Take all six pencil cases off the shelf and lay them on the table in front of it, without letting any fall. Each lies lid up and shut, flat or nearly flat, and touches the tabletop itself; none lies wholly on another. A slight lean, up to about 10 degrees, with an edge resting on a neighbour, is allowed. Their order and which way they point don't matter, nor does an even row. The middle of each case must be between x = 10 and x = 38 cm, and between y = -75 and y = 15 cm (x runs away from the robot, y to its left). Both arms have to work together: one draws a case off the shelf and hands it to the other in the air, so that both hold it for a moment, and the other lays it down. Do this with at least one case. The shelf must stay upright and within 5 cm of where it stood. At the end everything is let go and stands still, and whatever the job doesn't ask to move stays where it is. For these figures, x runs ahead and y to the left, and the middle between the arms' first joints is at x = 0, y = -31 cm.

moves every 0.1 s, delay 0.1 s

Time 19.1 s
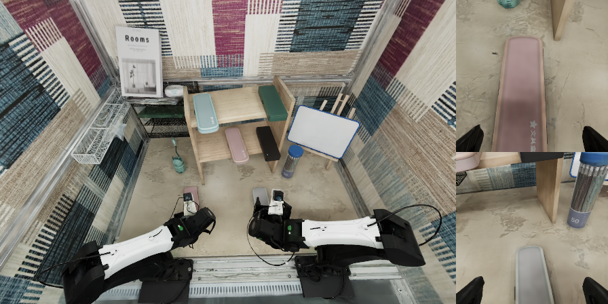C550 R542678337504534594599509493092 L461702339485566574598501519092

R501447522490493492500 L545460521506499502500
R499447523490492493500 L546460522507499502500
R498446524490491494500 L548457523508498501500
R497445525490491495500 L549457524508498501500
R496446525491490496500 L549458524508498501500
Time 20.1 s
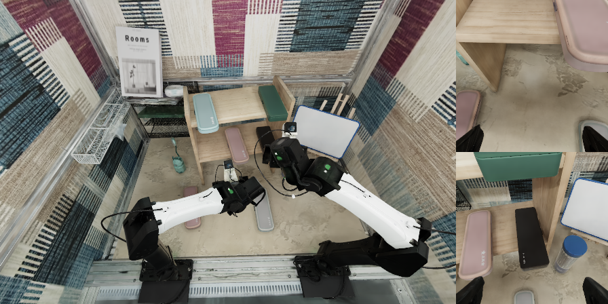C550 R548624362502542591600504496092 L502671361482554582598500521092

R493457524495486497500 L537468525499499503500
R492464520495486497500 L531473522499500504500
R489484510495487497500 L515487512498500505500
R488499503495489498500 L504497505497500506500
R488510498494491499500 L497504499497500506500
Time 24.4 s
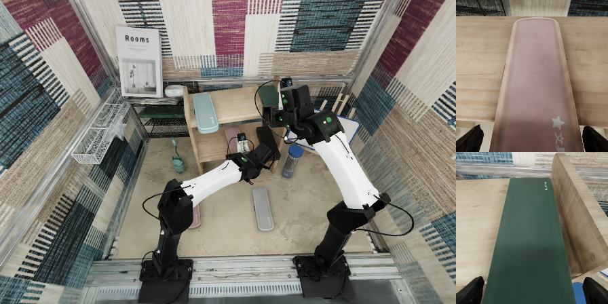C550 R546612388491545589600502509092 L509668387479553582597503523092

L500504499
L499504499
L499502499
hold
hold
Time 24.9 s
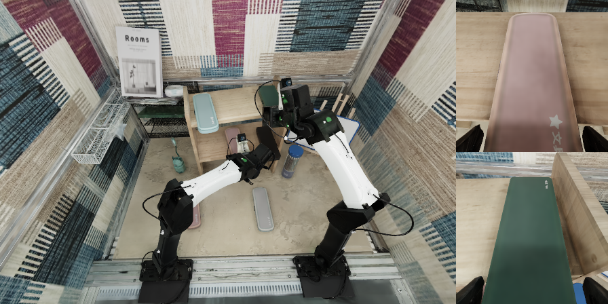C550 R546612388491546589600502509092 L510670387480554582598503522092

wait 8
R500500500500500500460 L499499500500499500460
R500500500500500500460 L499498500500499500460
R500499500500500500460 L499498500500499500460
R500499499499500500460 L499498499500499500460
R500499499499500500460 L499497499500500500460
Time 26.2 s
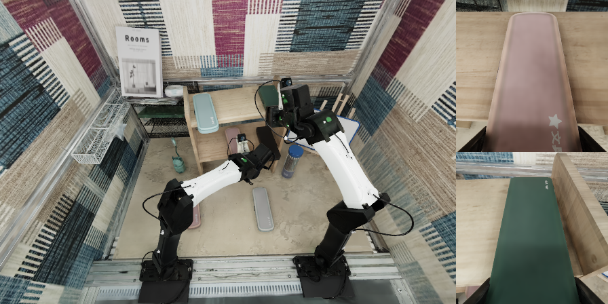C550 R546612388491546589600502509069 L510670387480554582598503522074

R500499500500500500460 L499497500500500500460
R501493488501500500490 L500493492501500500490
R501486476503501500490 L501488485502500500490
R503485462504501500490 L500486477503500500490
R506483450504502501490 L499484470503501500490
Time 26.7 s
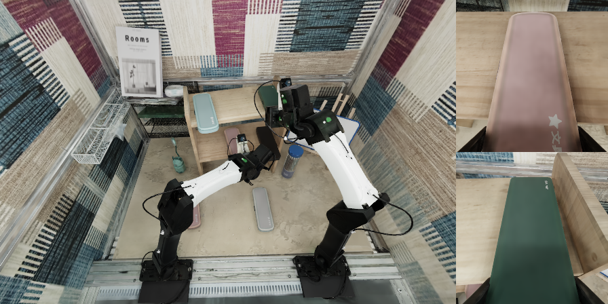C550 R545612385491546588600501510069 L510670385479554581597505522074

R510480446505503502490 L498482467504501499490
R512482463505504502490 L496482476504500499490
R513490466504506501490 L494484478505500498490
R513498464503506500490 L492487476505500499490
R511502456503506500490 L492489470505501499490
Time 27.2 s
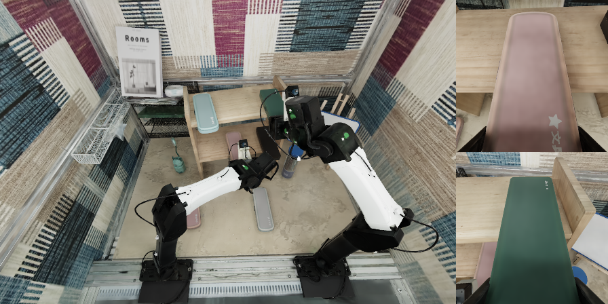C550 R545608370490542590599501511069 L510667376481554582598506519074

R512496465503505501490 L496487477505500498490
R520496468505508502490 L495488478505500497490
R524503468505510502490 L493490477505500497490
R525512462504511501490 L491493471505501498490
R519504471504508502490 L494491478505501498490
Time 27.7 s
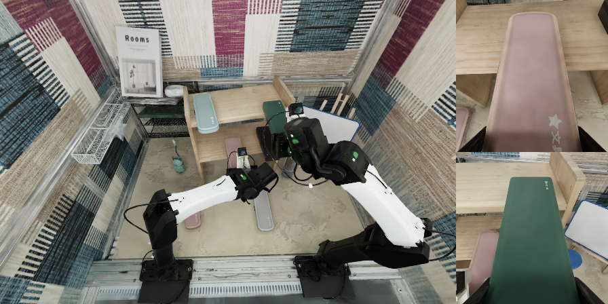C550 R546612355492541591600500509069 L508667366483553583598506517074

R526508479503512502490 L493491479505500498490
R530517483502514501490 L492493478505500498490
R533529479501515499490 L490496472505501499490
R527519483502512500490 L492495478505501498490
R529519487502513501490 L491495479505501498490
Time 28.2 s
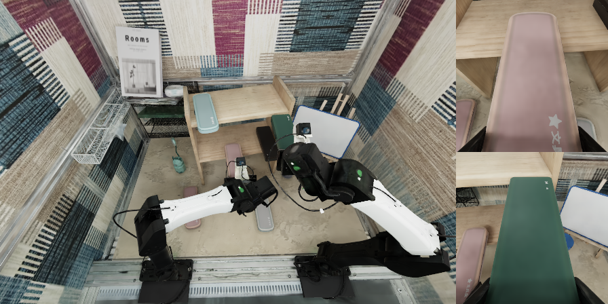C550 R552621345500542591600500500069 L507667355487551585599506512074

R532522491502515501490 L490496479506501498490
R534532489501515500490 L489498474506502498490
R527522491501512500490 L492497480505501498490
R526521492502512500490 L490498482505501498490
R527523493503514501490 L489502482505501498490
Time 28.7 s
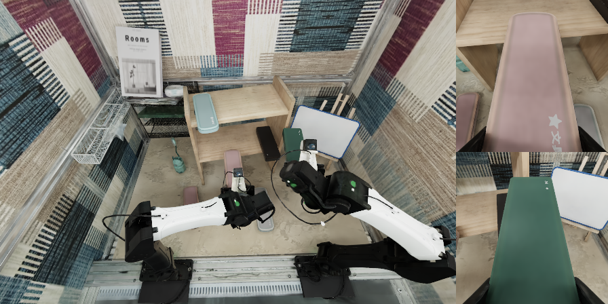C550 R559631342510544589599501488069 L504668348489549586599505509074

R532532491502515499490 L487507477505502499490
R526522493502512499490 L491502483505501498490
R527520494503512500490 L490505487504500497490
R529522495503514500490 L487509488503500497490
R532531494503515499490 L485515486503501498490
